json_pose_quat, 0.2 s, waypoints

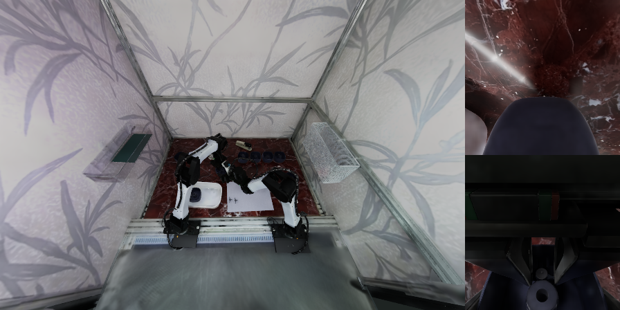R 350 96 88, 63 72 -31, 75 -66 0, 84. L 369 116 88, -10 -10 -99, 74 -67 -1, 23. Camera -140 32 867, 63 0 -78, 3 -100 2
{"right": {"position": [0.350, 0.096, 0.088], "rotation": [0.243, -0.737, -0.333, -0.535], "gripper": 0.084}, "left": {"position": [0.369, 0.116, 0.088], "rotation": [0.025, 0.912, 0.405, -0.064], "gripper": 0.023}}

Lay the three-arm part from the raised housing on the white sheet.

{"right": {"position": [0.351, 0.096, 0.087], "rotation": [0.242, -0.739, -0.332, -0.534], "gripper": 0.078}, "left": {"position": [0.368, 0.116, 0.088], "rotation": [0.027, 0.912, 0.404, -0.069], "gripper": 0.003}}
